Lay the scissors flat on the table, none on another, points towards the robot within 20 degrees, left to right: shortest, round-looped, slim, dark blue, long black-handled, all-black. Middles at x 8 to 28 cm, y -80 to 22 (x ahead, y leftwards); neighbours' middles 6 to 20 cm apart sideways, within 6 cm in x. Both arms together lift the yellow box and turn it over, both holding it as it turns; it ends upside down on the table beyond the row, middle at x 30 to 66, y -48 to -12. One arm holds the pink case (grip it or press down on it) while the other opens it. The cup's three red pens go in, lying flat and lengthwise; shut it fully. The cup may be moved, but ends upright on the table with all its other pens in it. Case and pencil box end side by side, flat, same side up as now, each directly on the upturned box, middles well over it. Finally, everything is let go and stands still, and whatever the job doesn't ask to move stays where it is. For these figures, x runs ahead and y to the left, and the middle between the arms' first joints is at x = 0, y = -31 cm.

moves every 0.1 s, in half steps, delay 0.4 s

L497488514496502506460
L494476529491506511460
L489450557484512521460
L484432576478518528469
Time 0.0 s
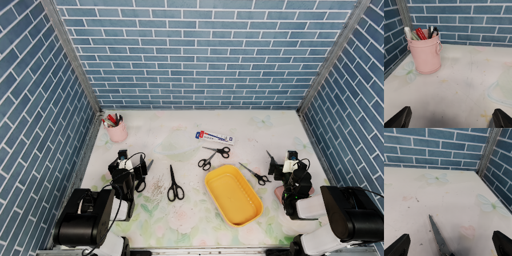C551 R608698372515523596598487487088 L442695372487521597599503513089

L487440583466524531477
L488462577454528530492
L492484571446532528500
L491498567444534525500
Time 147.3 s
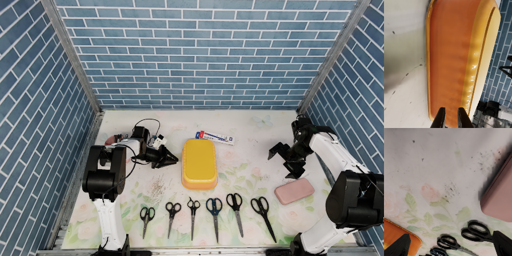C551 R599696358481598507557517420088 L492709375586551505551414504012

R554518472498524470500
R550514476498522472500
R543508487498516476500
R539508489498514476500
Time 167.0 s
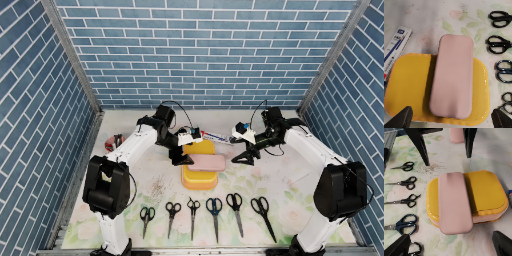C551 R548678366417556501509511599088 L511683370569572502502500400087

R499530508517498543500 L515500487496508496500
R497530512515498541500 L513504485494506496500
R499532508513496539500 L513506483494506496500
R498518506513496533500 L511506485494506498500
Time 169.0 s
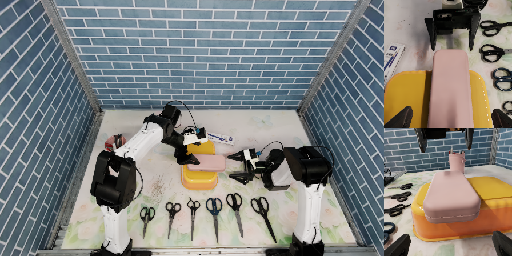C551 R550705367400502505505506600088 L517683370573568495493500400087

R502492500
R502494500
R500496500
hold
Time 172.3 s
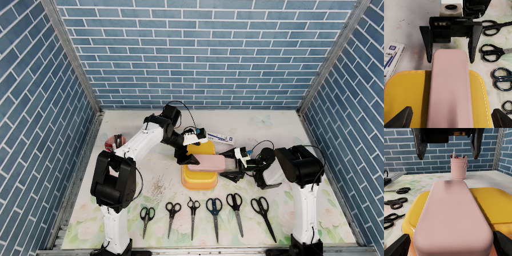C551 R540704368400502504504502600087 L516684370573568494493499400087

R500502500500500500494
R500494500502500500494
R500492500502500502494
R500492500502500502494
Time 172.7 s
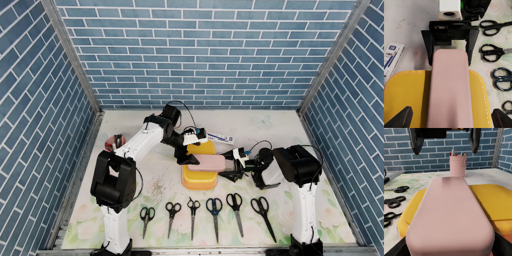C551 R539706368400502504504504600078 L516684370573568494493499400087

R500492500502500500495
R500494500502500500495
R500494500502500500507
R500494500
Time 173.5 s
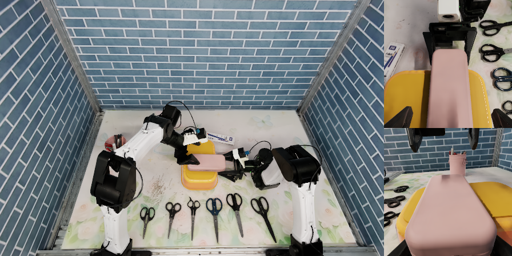C551 R539707369400502505505505600073 L517684370573568495493499400087

R500494500
R500496500
hold
hold
hold
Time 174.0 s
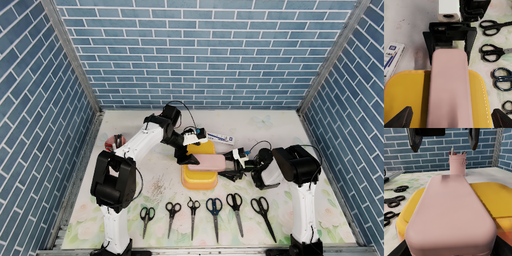C551 R539706369400502505505504600073 L516684370573568495493499400087

L524518500
L548538500500498500500
L566554501
L575560504498496500500
L555550512498494500500
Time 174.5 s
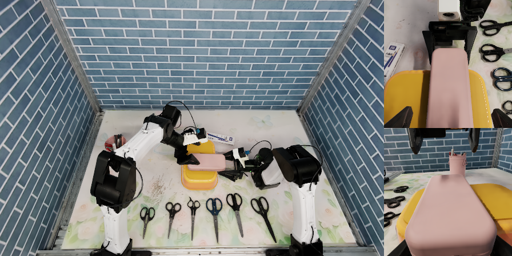C551 R539706369400502505505503600073 L517684370573568495493500400087

L529552516498492500500
L511554513498494500500
L507558511
L507558507
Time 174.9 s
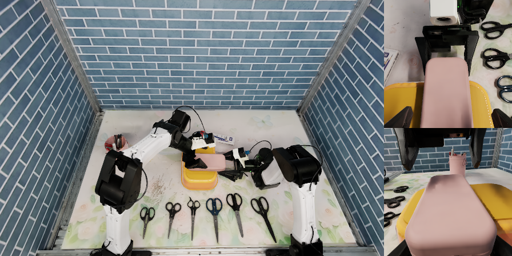C551 R539706369400502505505503600073 L525689368573568495492501400087

L507552507
L506536506
L506526506
L506520498
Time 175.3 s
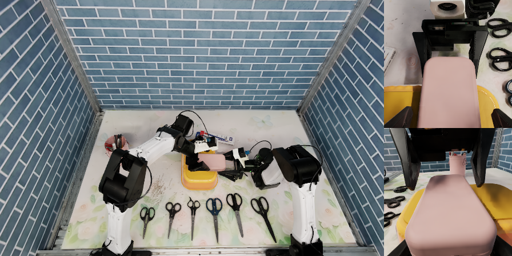C551 R539706369400502505505504600073 L527697369573568496494501400087

L503520490
L503518484
L505510484
L507500483
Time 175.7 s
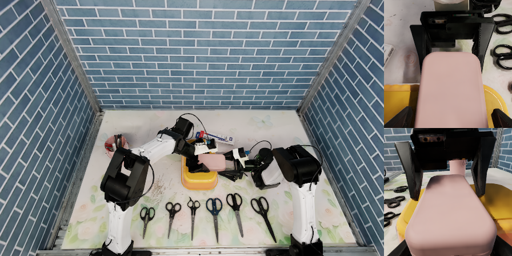C551 R539706369400502505505504600073 L527699369574567497494501400087

L509494483
L507490483
L509488485
R502498504 L509488487
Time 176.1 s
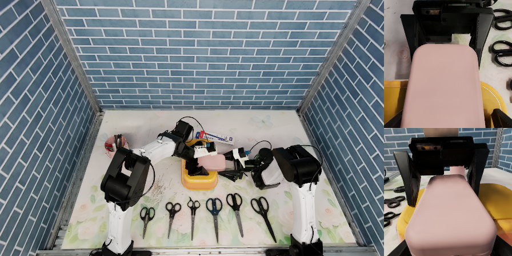C551 R539706368400502504504504600073 L527703367573568496495499400087

R502498504 L509488489
R502498504 L509488487
R502498504 L509488487
L509488489
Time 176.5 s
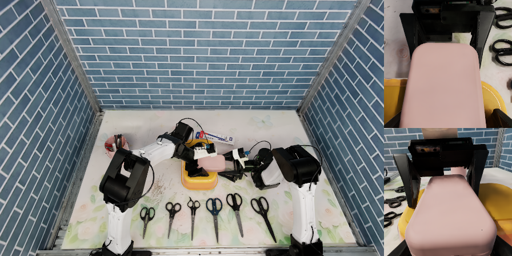C551 R538706368400502504504504600073 L526703367573569497496500400087

L509490489
L507494489
L505496492
L505498492
L505498492
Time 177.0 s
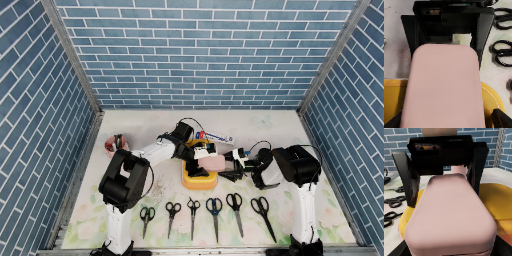C551 R538706368400502503503504600073 L527702367572569498497501400087

L505498492
L505498492
L506498494
L506498494
L504498494
L504498494
L504498494
L504498494
L504498496
L504498496
L504498496
L504492498
L504486498
L504478498
L502474496
L502470496
L500470494
R500504502 L499468492
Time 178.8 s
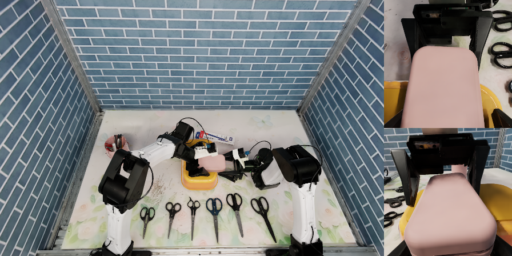C551 R538706368400502503503503600073 L527701366573568497496500400087

R500508502 L499464490
R500510502 L499458486
R500512506492504499500 L499454484
R503514508492504499500 L498452478
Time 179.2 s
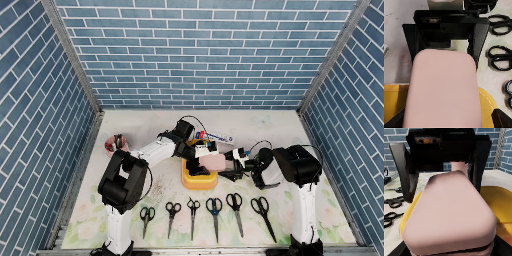C551 R538705368400502503503502600073 L527698366573568497496500400087

R502510506494504500500 L496462476
R502508502 L488482477497494508500
R502508494 L477494488499488512500
R499508486500492500500 L469498492503484512500
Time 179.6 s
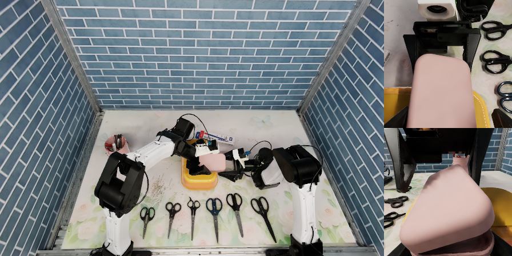C551 R538705368400502503503502600073 L529690362575566496493502400087

R499508484500490500500 L467500493505482512500
R499508484500490500500 L470504496509482511500
R499506486500492500500 L472508504509480511500
R499502490500494500500 L473512516511480511500
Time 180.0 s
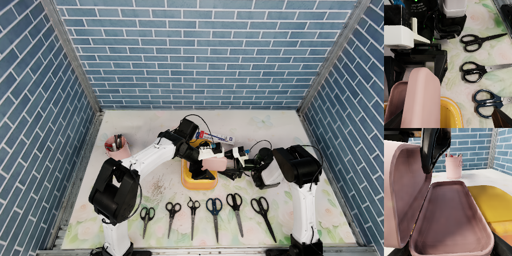C551 R538705370400502508508503600073 L531686353576564488487497401087

R499498492 L476514532513480511500
L477516538515480511500
L477520536515480513500
L477520534515480513500
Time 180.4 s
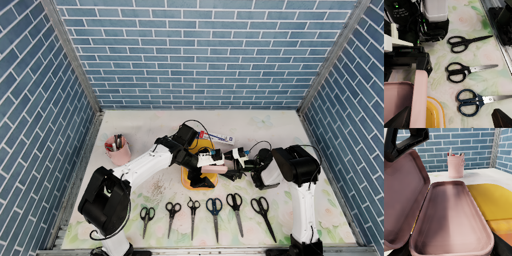C551 R538706369400502505505504600073 L530683343576564486486494401087

L476522530513480513500
R500502506 L476522528511480513500
R501502508 L476522528509480513500
R503502508498506498500 L476522530507480513500
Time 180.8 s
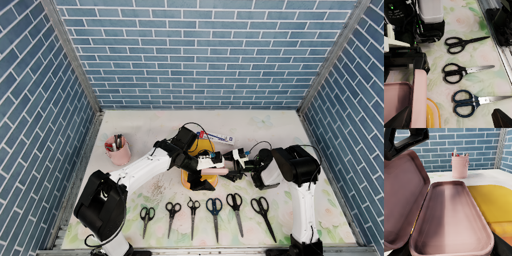C551 R538706367400502502502503600073 L530683342576563486486495401087

R503502508498506498500 L476522530507482513500
R503502508498506498500 L476520530507482513500
R503498510498506500500 L476518530507484513500
R503496510 L476516530507484513500
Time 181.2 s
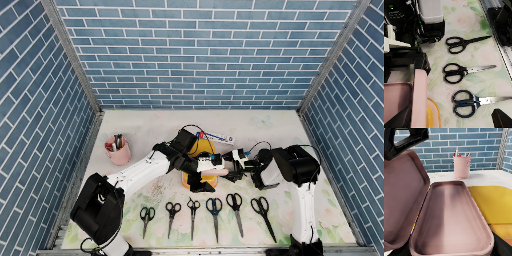C551 R538706367400502501501502600073 L530683341577563489488497401087

R503496510 L476516530507484511500
R503496508 L478516528505486512500
R502496504 L480516524503488510500
R502496502 L483514519503490508500
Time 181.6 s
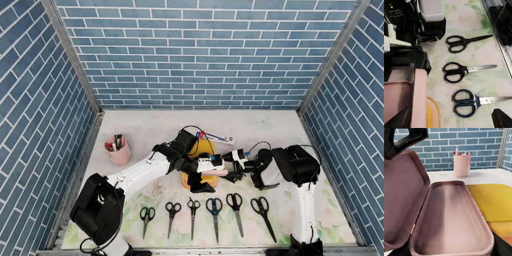C551 R538707367400502502502503600073 L530684341576564490489498401087

R502496500 L487512515501492508500
R500496496 L491510511500494506500
R500496496 L494508506
R500496494 L498504504
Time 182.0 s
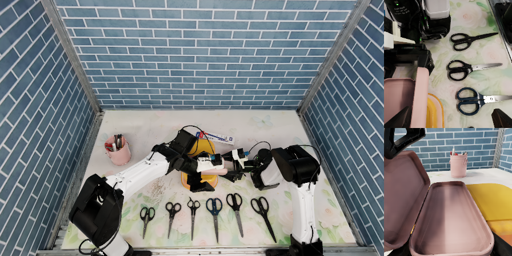C551 R538707368400502504504503600073 L529684343575566494492500400087

R500496494 L500504504
R500496494
R500496494
R500496494
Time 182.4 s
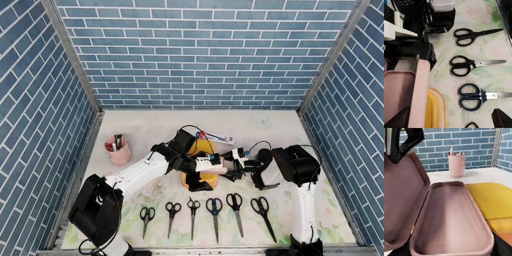C551 R538707369400502506506505600073 L527686344573568496495500400087

R498496494
R498496494
R498498494
R498498494
R498498494
R498498494 L502500504
R498498496 L502498504
R498500496 L502496504
L502494504
L504496502
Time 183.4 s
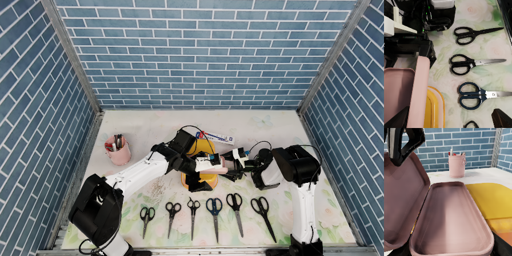C551 R538706369400502505505504600073 L527686344573569496495499400087

L504496502
L504496502
L503480514
L504464526
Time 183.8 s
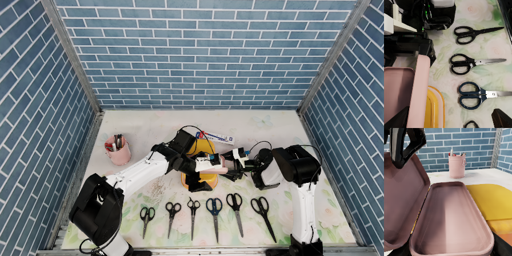C551 R538706369400502505505503600073 L527686344572569496495499400087

L504444524
L501432510
L476446502498500504500
L452462504499498510500
L427474512499494516500
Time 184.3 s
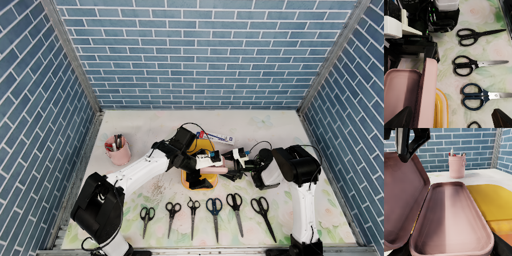C551 R538706369400502505505503600073 L528683347573568497496500400087

L415474515501492518500
L413470517506492520500
L409472517506492524495
L407472517508492525495
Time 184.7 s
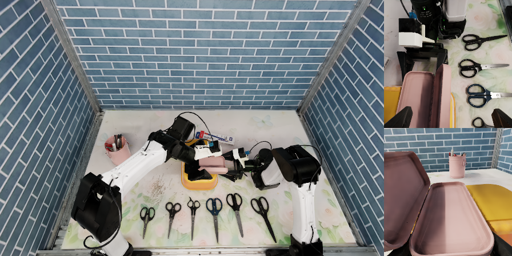C551 R538706369400502505505503600073 L525676351572569499498500400087

L407476515506492528495
L405486516504492530495
L403492514503490532495
L405498516501490532495
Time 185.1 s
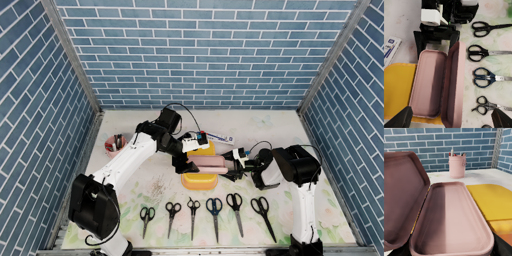C551 R538706369400502505505503600073 L512672357567574504505501400086

L405506518499490534495
L403510520497490534495
L405510518497488534495
L403508518497488534495
